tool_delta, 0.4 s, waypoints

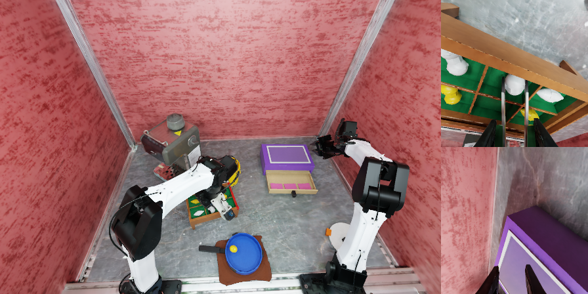R 450 669 652, -25 71 66, 27 71 -66, 23. L -58 686 376, -17 97 15, -74 -2 -67, 35. Camera 803, -1 71 70, 100 2 0

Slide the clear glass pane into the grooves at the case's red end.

R500500500500500500501 L500497498502500500498
